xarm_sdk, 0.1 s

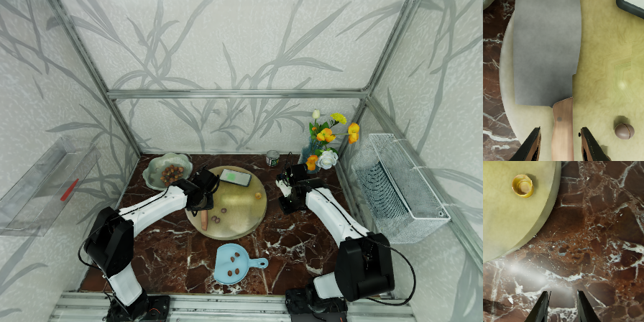R 305 -242 135, 30 12 -95, 35 -94 -1, 31. L 350 103 108, 40 5 -92, 9 -100 -1, 40. Camera -112 -62 888, 67 -1 -75, -3 -100 -2
right.set_servo_cartesian([304.6, -242.3, 134.9, -179.6, -18.6, 20.1])
right.set_gripper_position(269)
left.set_servo_cartesian([349.7, 102.9, 108.3, -179.1, -23.7, 4.6])
left.set_gripper_position(349)

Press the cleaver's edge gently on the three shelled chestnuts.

right.set_servo_cartesian([304.7, -242.3, 134.7, -179.6, -18.6, 20.0])
right.set_gripper_position(267)
left.set_servo_cartesian([349.9, 102.8, 95.0, -179.0, -23.4, 4.6])
left.set_gripper_position(344)
